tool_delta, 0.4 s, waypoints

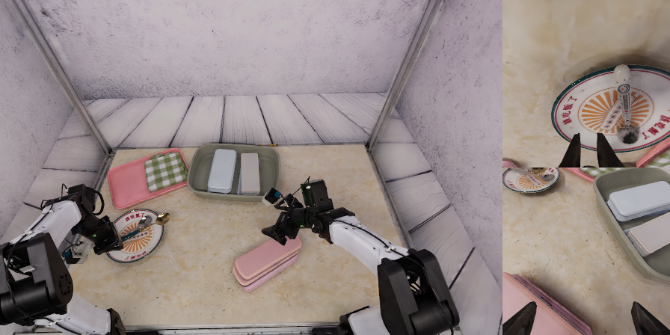R 56 753 432, -69 63 34, 44 0 90, 89. L -423 811 378, 17 98 7, -57 3 82, 14. Camera 890, -1 76 65, 100 1 0

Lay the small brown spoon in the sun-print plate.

R458518445491494509501 L530511512495495488486
